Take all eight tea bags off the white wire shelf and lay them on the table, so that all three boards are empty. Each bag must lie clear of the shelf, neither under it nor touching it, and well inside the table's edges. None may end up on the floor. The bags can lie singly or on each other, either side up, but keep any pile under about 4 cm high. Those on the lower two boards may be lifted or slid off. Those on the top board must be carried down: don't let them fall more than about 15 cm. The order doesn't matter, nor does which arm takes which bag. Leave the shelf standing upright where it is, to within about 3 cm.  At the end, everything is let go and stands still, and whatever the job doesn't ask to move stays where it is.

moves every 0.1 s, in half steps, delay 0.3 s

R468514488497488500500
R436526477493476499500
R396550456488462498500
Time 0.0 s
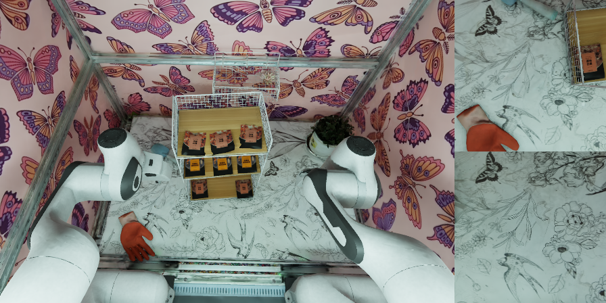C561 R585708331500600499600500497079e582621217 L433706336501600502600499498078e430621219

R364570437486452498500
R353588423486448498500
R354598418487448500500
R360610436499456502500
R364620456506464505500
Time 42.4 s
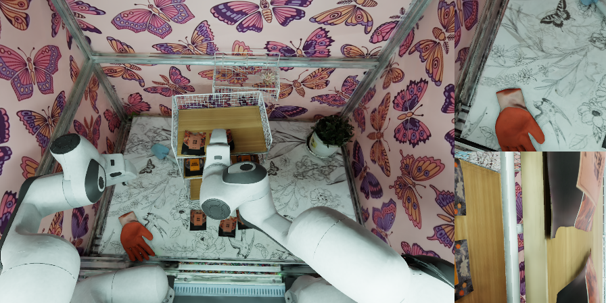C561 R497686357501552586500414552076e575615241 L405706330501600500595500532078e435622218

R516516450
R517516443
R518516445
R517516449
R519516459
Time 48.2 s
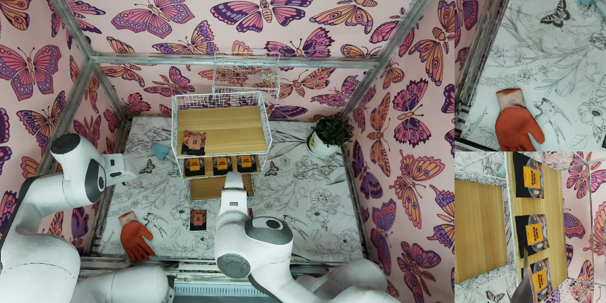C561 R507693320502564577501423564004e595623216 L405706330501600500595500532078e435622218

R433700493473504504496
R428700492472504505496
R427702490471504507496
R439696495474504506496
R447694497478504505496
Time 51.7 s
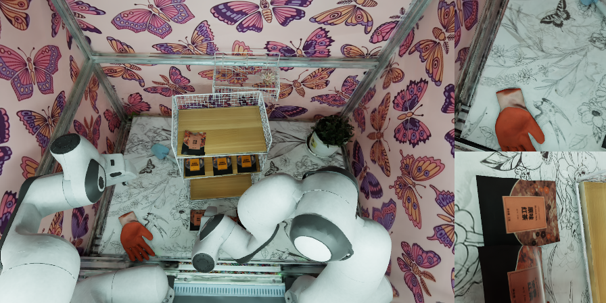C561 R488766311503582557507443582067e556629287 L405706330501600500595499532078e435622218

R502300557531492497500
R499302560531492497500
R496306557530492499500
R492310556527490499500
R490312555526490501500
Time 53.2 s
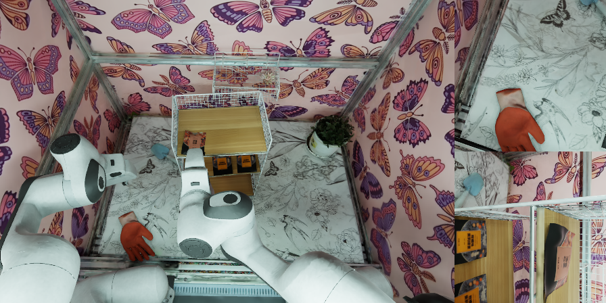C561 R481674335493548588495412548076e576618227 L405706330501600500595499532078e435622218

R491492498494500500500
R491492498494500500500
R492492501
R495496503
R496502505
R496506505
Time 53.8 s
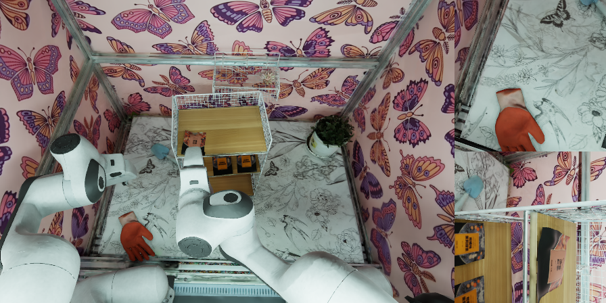C561 R481672335492549587495413549076e577618227 L405706330501600500595499532078e435622218

R497508503
R496506502
R496502502
hold
hold
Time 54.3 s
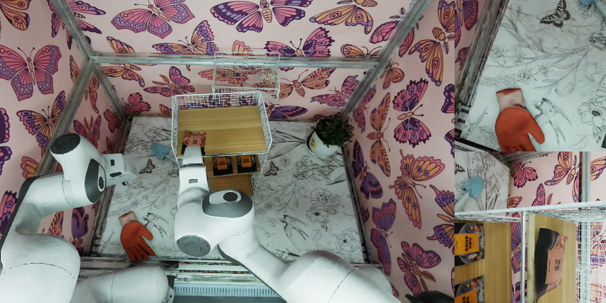C561 R480672335492550586495413549076e577618228 L405706330501600500595499532078e435622218

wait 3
R493516539
R485532579
R477546614
R467556637
R466554605
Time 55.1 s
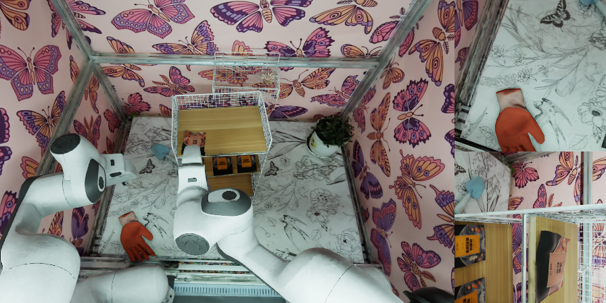C561 R480673337493550586495413550076e576617231 L405706330501600500595499532078e435622218

R470548563498498506500
R476538519500498506500
R484528491506498505500
R493522481509498502500
R500522479509498502500
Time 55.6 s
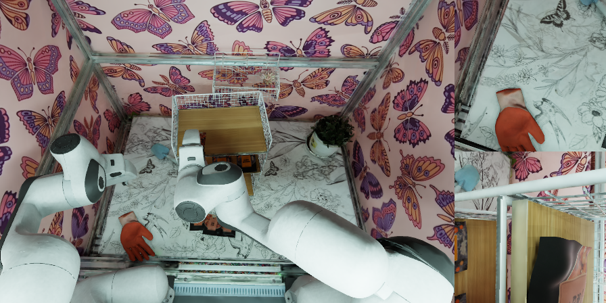C561 R477683354494553585494415552076e570615248 L405706330501600500595499532078e435622218

R506520481507500501500
R511518481506500502500
R512516473
R513516466
R514516462
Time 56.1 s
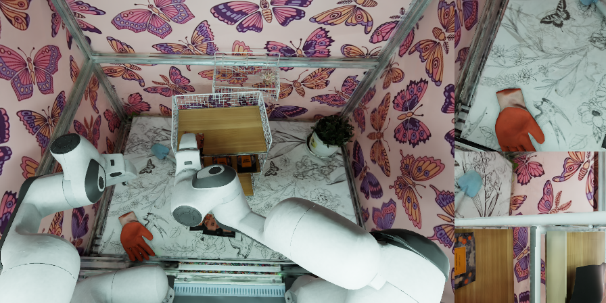C561 R475685352493552585495414552076e569616251 L405706330501600500595499532078e435622218

R516516456
R518516457
R521516460
R523516467
R520516473
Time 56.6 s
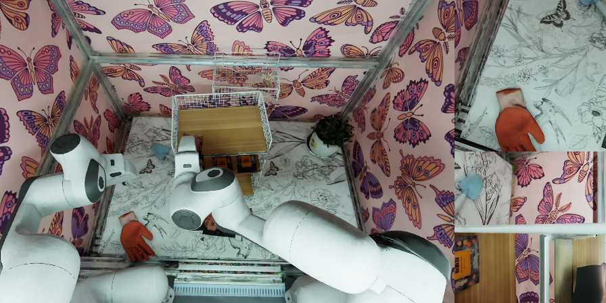C561 R474686350492551586496414551076e569616250 L405706330501600500595499532078e435622218

R521516476
R520516480
R520516480
R520516480
R518514481
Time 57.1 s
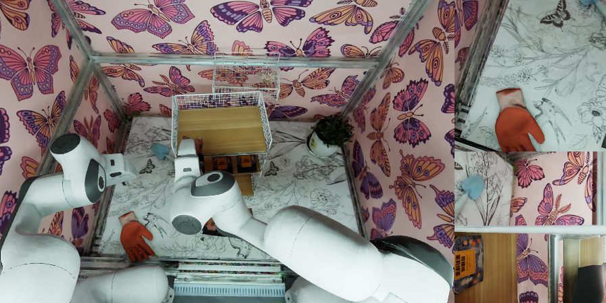C561 R474686348492551586495414550076e569616248 L405706330501600500595499532078e435622218

R516514485
R512514489
R508514494
R505512497
R504512498
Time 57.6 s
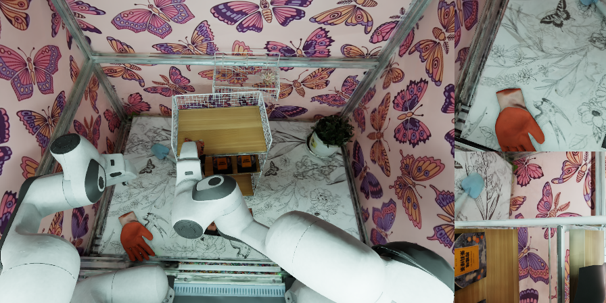C561 R476686346493550587496413549077e570616245 L405706330501600500595499532078e435622218

R504512498
R503490500
R500470500
R500450500498498499460
R500434500498498499460
R499438502500496500460
R497458500498496499460
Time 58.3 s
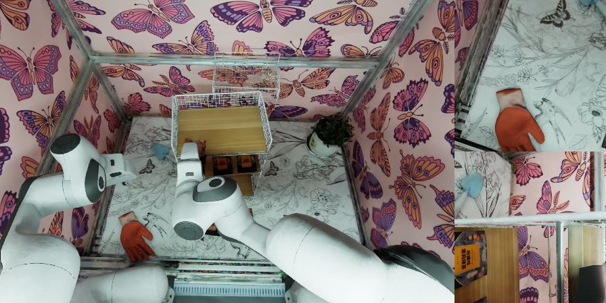C561 R476685346494550587497413549070e570616244 L405706330501600500595499532078e435622218

R493466505498494499480
R494472508496494499489
R490454515494494498492
R488430521494494498493
R489436519496494499494
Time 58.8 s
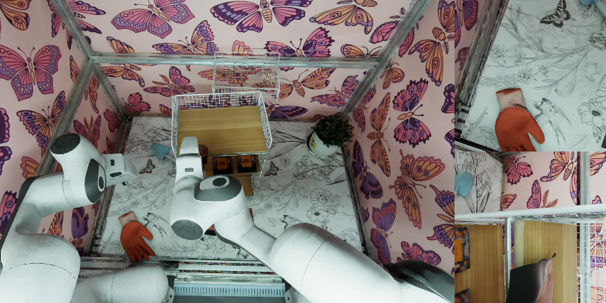C561 R477676345494548588497412547008e572616238 L405706330501600500595499532078e435622218

R488452514497496500495
R489470509
R491476508
R492476509
R492476509
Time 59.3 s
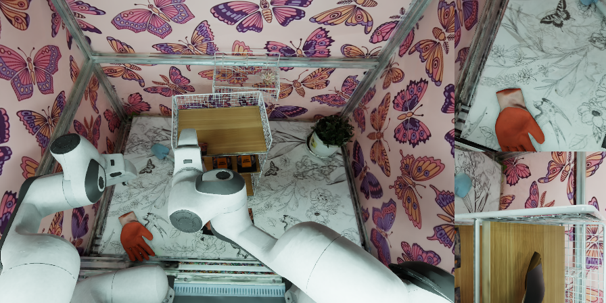C561 R477670347494550587496413550005e573616238 L405706330501600500595499532078e435622218

R492478509
R494484508
R495494503
R496502502
R497506500
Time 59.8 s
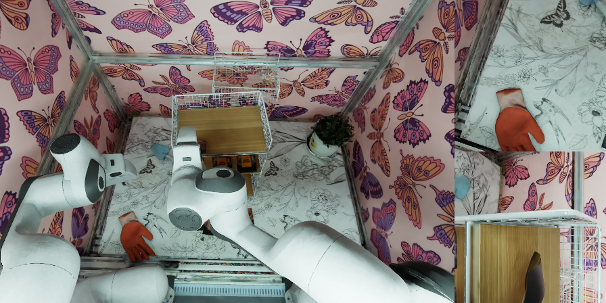C561 R476667348493550587496413550005e573616238 L405706330501600500595499532078e435622218

R499506502
R499506502
R499506502
R499504502
hold
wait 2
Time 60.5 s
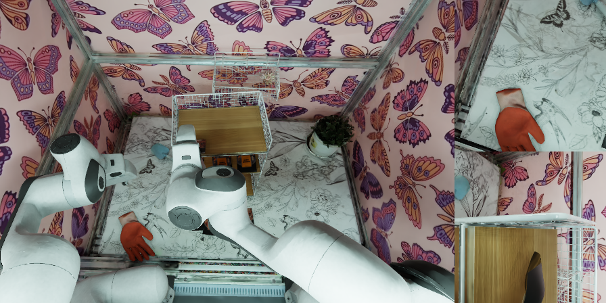C561 R476667348493550586496413550005e573616239 L405706330501600500595499532078e435622218

hold
R523498470
R547496438497500500496
R584498395
R616498360498502499496
R617536353496504499496
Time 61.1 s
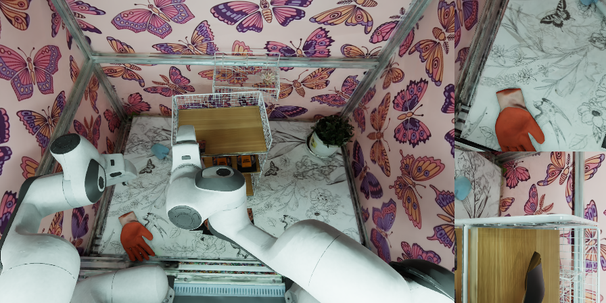C561 R476667347493551585496414551005e574616237 L405706330501600500595499532078e435622218

R608576361493508499496
R570630402488510498496
R534666442484512497496
R502688473480512499496e436488532
R479696488476512501496e405478572
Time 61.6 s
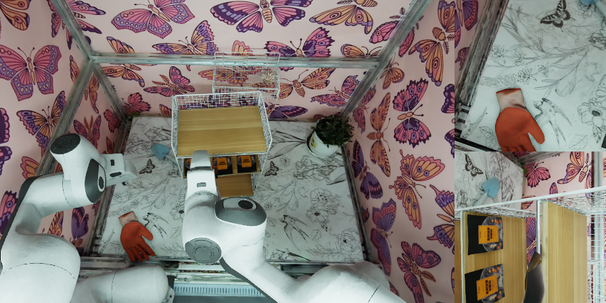C561 R487673326492558581495418558005e584619223 L405706330501600500595499532078e435622218

R464700499476510501496
R461700503475510502496
R455698504476508503496
R448694503473508504496
R443694502473508504496
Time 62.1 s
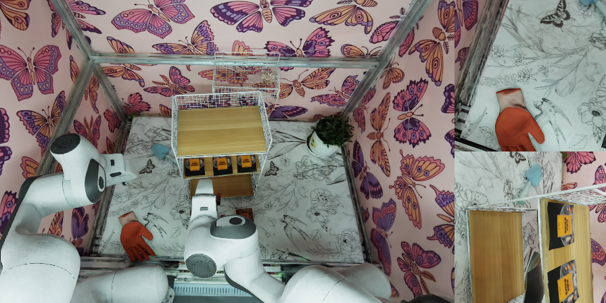C561 R487705318499568573497427568005e577618229 L405706330501600500595499532078e435622218

R442694503472510505496
R446690504476508506496
R455686506480506504496
R468658507489506504496
R476628506496504505496
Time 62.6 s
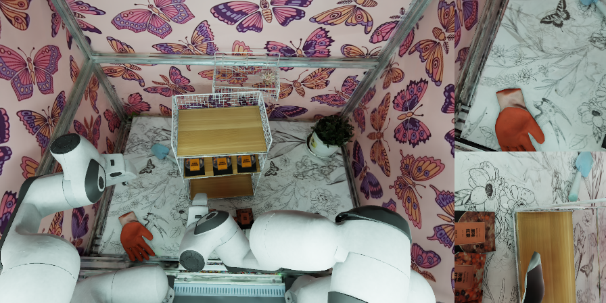C561 R481739316502578563499437578005e563619264 L405706330501600500595499532078e435622218

R481574507502502507496
R482530509506500508496
R484498513509500508496
R488484514510500506496
R491482513510500506496
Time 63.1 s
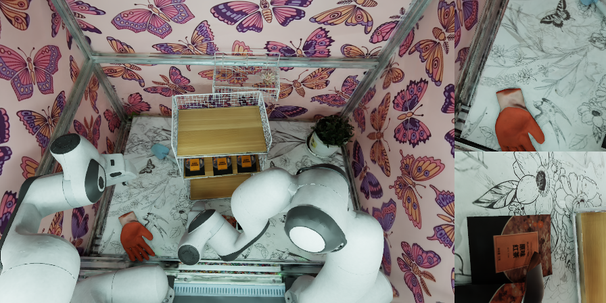C561 R478767315505584554501446584005e553635294 L405706330501600500595499532078e435622218

R494484510510500506496
R496486507509498505496
R499488504507498504496
R502490501
R503492500
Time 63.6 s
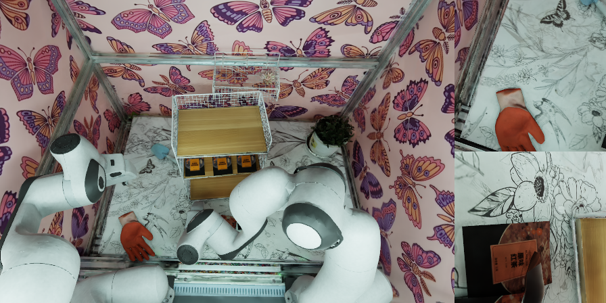C561 R476767317504583555502444583005e552636295 L405706330501600500595499532078e435622218

R504496498
R505498497
R507502495
R507502495
R507502495
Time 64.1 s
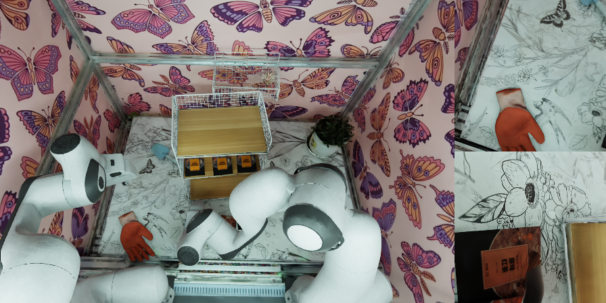C561 R476765318502582558503442582005e552635295 L405706330501600500595499532078e435622218

R504500498
hold
hold
hold
R500498500499502502540
